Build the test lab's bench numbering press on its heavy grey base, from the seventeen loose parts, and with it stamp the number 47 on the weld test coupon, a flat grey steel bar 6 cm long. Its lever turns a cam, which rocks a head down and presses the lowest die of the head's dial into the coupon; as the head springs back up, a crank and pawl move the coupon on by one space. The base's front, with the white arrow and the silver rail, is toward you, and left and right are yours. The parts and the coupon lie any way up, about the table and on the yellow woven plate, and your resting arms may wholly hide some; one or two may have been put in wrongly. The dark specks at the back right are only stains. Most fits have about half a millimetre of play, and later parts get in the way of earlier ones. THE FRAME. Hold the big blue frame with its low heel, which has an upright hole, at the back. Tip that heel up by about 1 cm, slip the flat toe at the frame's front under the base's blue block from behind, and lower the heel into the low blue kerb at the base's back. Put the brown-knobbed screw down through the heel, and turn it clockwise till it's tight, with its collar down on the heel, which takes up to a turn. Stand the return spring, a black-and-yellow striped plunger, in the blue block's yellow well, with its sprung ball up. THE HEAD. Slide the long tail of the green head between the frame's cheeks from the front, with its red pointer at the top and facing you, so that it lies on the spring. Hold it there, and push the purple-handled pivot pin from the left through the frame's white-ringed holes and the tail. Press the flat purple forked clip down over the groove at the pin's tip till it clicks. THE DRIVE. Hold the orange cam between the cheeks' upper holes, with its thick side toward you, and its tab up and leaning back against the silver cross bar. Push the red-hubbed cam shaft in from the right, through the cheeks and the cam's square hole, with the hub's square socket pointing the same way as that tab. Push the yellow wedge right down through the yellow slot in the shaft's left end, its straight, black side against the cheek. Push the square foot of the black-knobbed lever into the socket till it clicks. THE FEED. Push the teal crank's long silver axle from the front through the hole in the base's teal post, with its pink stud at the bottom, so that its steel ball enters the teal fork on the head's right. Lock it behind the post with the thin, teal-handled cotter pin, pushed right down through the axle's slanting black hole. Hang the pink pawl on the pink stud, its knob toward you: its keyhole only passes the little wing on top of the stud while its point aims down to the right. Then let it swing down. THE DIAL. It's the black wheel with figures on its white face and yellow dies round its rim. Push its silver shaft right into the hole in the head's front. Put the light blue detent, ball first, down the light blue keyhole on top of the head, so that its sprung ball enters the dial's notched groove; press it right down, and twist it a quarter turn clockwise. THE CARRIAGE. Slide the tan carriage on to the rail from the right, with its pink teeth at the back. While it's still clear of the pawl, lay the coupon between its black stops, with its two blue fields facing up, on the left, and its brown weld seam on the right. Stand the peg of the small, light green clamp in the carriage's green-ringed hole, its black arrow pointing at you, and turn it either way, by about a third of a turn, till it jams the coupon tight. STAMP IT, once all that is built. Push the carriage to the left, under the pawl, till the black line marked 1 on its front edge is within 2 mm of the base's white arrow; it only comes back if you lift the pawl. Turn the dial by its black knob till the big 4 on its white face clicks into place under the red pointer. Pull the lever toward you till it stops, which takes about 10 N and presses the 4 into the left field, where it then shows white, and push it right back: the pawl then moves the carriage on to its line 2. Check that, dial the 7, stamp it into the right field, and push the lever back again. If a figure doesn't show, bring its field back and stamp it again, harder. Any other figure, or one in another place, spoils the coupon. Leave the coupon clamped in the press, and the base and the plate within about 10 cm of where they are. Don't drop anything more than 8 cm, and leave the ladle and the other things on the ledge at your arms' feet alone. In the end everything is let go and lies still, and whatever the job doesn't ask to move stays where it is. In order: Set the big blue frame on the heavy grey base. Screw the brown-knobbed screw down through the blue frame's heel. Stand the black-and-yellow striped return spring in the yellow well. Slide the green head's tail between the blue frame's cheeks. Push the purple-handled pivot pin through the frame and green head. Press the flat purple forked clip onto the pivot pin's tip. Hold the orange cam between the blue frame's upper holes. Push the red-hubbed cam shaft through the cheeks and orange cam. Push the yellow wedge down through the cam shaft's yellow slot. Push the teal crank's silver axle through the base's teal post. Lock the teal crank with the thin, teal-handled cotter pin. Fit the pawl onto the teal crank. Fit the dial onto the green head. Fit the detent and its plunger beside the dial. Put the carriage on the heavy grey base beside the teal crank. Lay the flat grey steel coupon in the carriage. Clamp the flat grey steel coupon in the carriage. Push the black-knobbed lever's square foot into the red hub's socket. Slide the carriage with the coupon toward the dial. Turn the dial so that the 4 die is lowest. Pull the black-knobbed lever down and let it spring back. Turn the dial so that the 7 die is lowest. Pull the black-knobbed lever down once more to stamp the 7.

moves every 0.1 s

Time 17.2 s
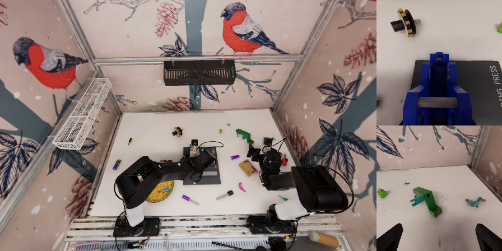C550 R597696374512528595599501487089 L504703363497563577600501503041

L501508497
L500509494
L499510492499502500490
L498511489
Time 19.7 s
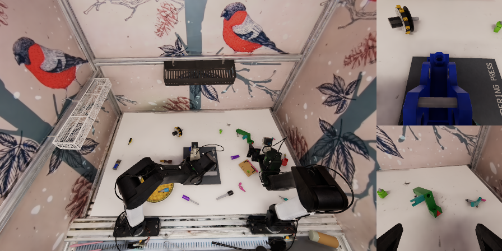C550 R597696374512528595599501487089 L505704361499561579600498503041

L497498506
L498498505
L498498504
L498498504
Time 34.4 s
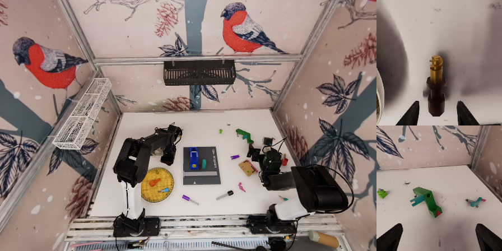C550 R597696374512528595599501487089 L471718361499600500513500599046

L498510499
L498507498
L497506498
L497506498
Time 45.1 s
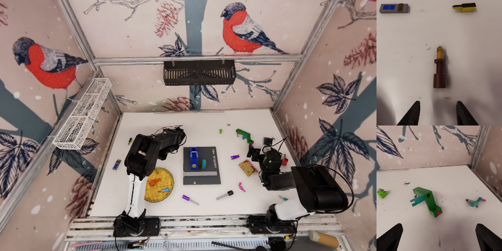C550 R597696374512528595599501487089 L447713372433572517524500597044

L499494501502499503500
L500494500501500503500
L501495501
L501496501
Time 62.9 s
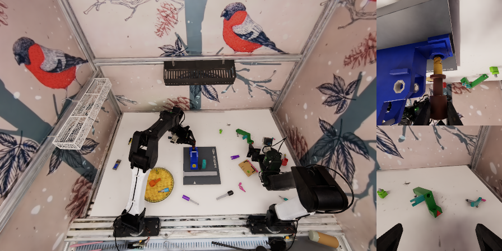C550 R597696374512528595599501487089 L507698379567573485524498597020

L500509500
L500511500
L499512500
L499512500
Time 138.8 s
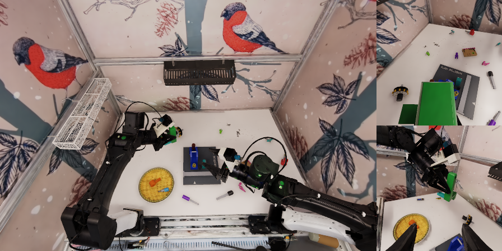C550 R514635326413506548547485587053 L482647356578547540541510409018

R496501484508481473500 L496510491528516501490
R496505485507481473500 L498511490528516501490
R498510487507481473500 L499512489528516501490
R500512489507481473500 L502513488528515501490
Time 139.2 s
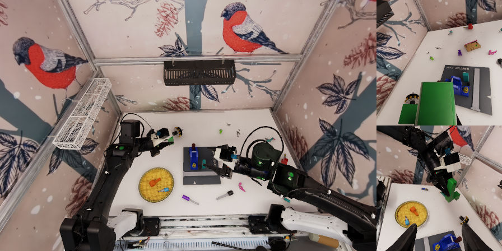C550 R513632323409519538531469590053 L480651353581541542530532410018

R501512489507481473500 L503513487528515500490
R502513490506480474500 L506513487528515500490
R504515490506480474500 L507513486528515500490
R506518492506480474500 L509514486528515501490
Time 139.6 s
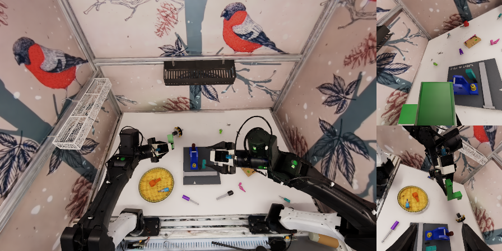C550 R513631324412539526505453588053 L480656348586531541517558420018

R507520491506480475500 L511515484528515501490
R509521492505480475500 L514515483527515501490
R510523493505481475500 L516516482527515501490
R511524494505481475500 L519515481527515501490
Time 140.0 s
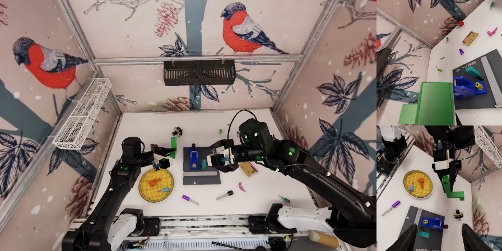C550 R514634324419555518481445581053 L483661344589524538506577437018

R512526495505481475500 L520515481527514501490
R513528496504481475500 L523515481527514501490
R513529498504481475500 L524515481527513501490
R514531499504482475500 L526516482528512501490
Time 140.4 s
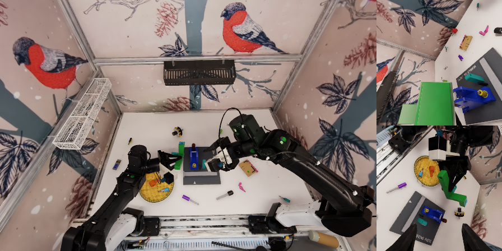C550 R515640326429570511456444570053 L491665337594518529496591459018

R516532501505483475500 L527517484528510501490
R517534502505484475500 L529517486527509501490
R518535504506484475500 L530518488527508501490
R517535504505485475500 L528515490524506501490
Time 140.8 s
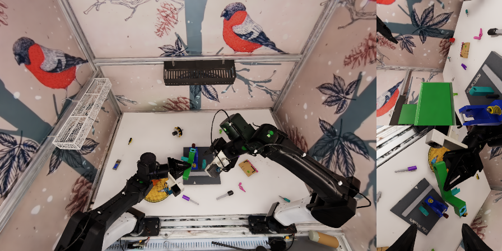C550 R517647328441581509437448557053 L500669331597514520490598482018

R516535504505486476500 L526513492522504500490
R515531503504488479500 L524510493520503500490
R514528501503489481500 L523512494518502500490
R513525499501491483500 L521512494516502500490
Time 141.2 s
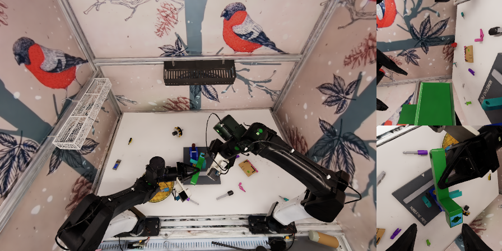C550 R519655331455589511422455543053 L511672327598511514488599505018

R512525497499493484500 L518512495514501500490
R512524496498495486500 L514511496511500500490
R511520494496497488500 L508508498507499500490
R511518493495498490500 L506508499506499500490
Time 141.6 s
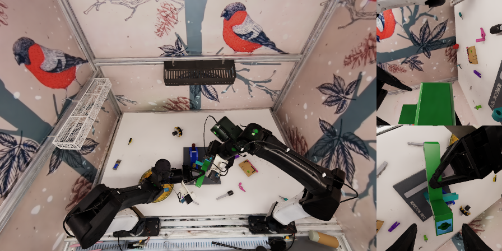C550 R520658332460591513417458537053 L515673325599510513488598517018

R509515493494499491500 L506508499504500500490
R509515492493499492500 L507510498503500500490
R509515492493500492500 L508509497503500500490
R509514491493500492500 L508507498504500500490
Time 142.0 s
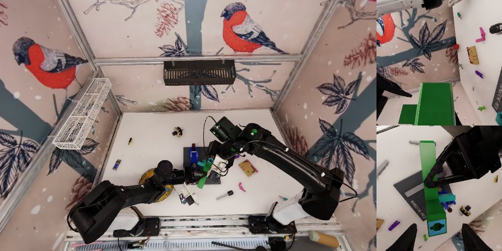C550 R520659333462592513416460536053 L518674324599510512488597522018

R508513492493500493500 L508506498504501500490
R507509493495500495500 L506505500
R505504494497500497500 L504503501
R503501496 L502501502
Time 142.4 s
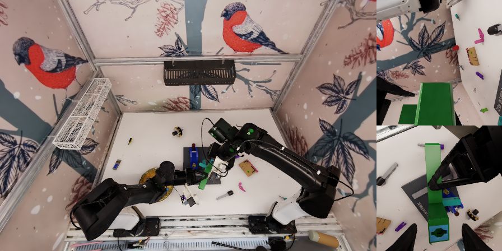C550 R522662331467594509414466538053 L519675323599510511487596525018

R502500498 L502501502
L502502502
L501502501
L501500500
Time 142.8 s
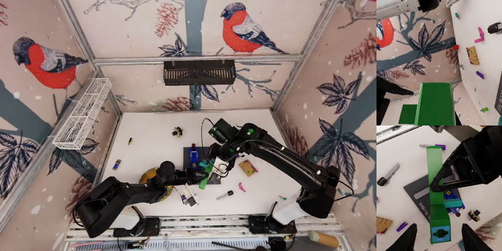C550 R522662331468594508414467538053 L520676324599510512487596526018

hold
hold
hold
L499502500
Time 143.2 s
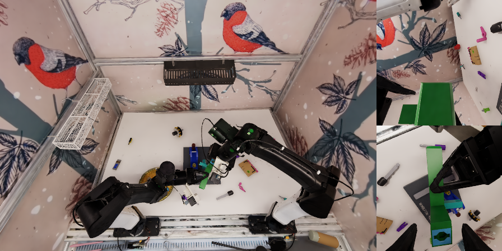C550 R522662331468594508413467538053 L520675324599509512488596526018

L499502500
L499502500
L499502500
L499502500
L500502500
L500502499
L500502499
L500502500
L500502500
L500502499
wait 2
R498503500499499498500
R497508500499499496500
R496511500498499494500
R495515500498498493500
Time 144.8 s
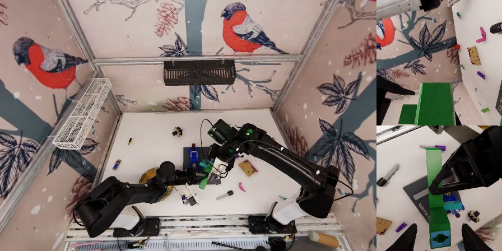C550 R522662330468594508413467537053 L520675324599509512488596525018

R496517502497499492500
R498515503498499493500
R499513503498500493500
R500512502498500493500
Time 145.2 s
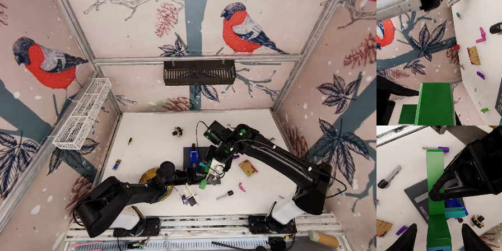C550 R520666330472596504411472537053 L520675324599509512488596525018

R500513502498500493500
R500514502498500493500
R500511502499500494500
R501509502499500495500
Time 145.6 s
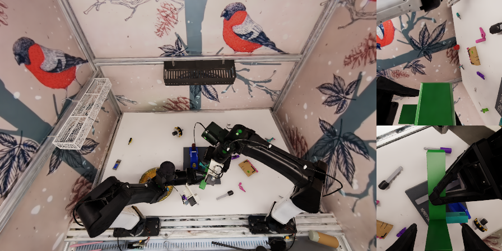C550 R520668330474596502411475537053 L520675324599509512488596525018

R501507502500500495500
R502507503500500495500
R502507502500500495500
R502507502500500495500
R501506502500500496500
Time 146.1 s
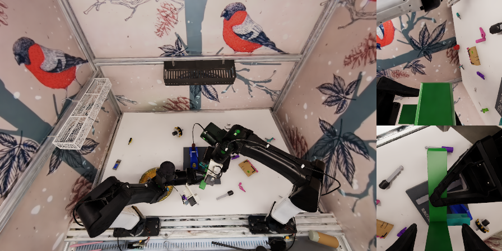C550 R520670330476597502410477537053 L520675324599509512488596525018

R501502501
hold
R500497501
R500498501
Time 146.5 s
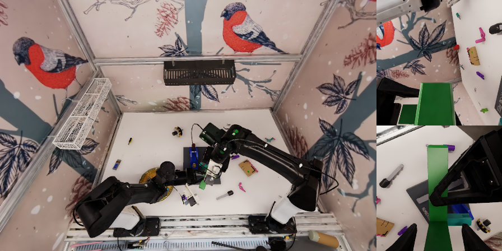C550 R520670331477597503410478537053 L520676323599509512488596525018

hold
hold
R500500500500500500460
R500499500500500500460
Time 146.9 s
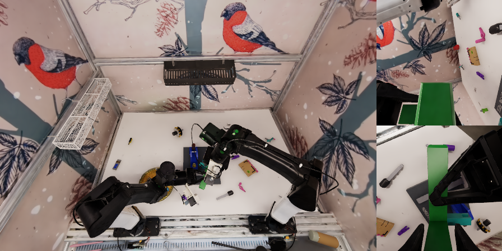C550 R520670331478597503410478537030 L520676323599509512488596525018

R500499500500500500466
R499499500500500500477
R499499500500500501477
R499499500500500501477
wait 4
L500500500500500500514
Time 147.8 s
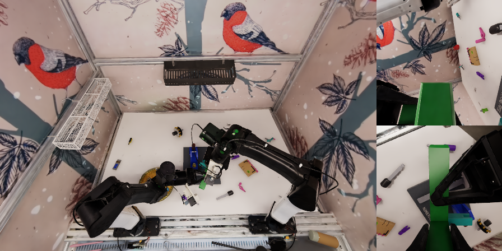C550 R520670331478597503410479537024 L520676323599509512488596525018

L500500500500500500511
L500500500500500500509
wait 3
L492500499
L485499498
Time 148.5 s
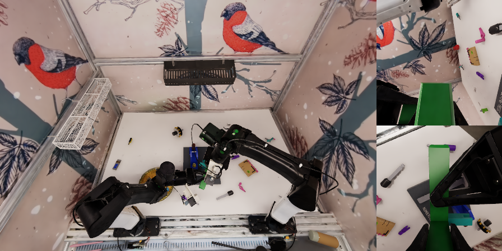C550 R520670331478597503410479537024 L519676323599509512488596525028

L486499497
L485499497
L486502497
L485503497
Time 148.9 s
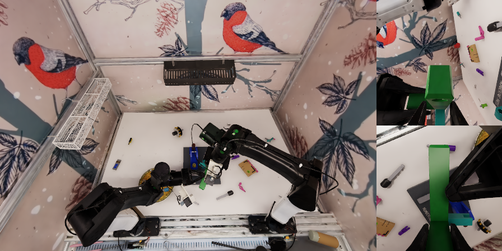C550 R520670331478597502410478537024 L514674323599508513489596526028

L490503497
L492503496
L492505496
L490504497
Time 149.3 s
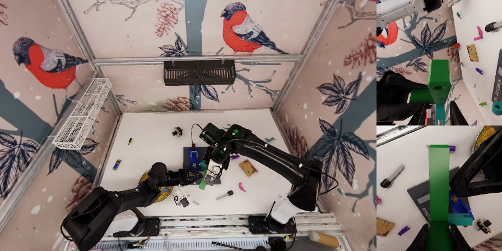C550 R520670331478597502410478537024 L512674322599508512489596526028

L489503497
L489503497
L492504497
L496505497
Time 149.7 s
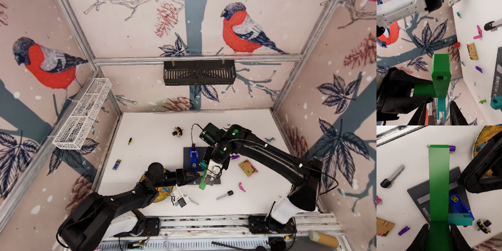C550 R520670331478597502410478537024 L509673322599508512489596527028

L498505498
L498505498
L498505499
L498504499
